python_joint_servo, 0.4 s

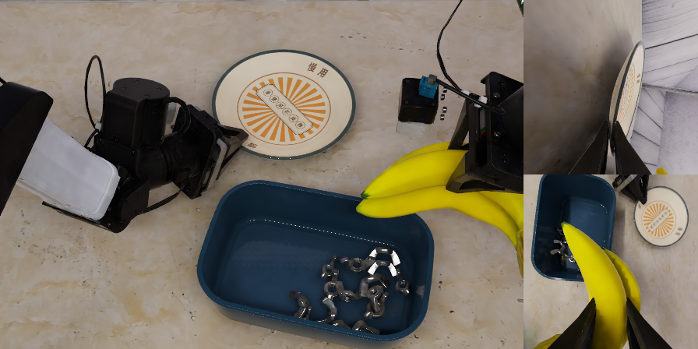R joints 14 87 73 -61 -21 -69, 299 -172 158, 17 40 -90, 98 -12 14, 33. L joints -21 123 53 41 22 -78, 447 66 19, 62 -64 -45, 30 -34 89, 4. Camera -105 0 696, 59 4 -81, 2 -100 -3
right.servo_j([0.246, 1.520, 1.275, -1.065, -0.368, -1.207])
right.gripper.move(0.033)
left.servo_j([-0.360, 2.142, 0.919, 0.719, 0.379, -1.367])
left.gripper.move(0.004)

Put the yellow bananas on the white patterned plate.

right.gripper.move(0.000)
left.servo_j([-0.362, 2.144, 0.908, 0.719, 0.451, -1.353])
left.gripper.move(0.000)
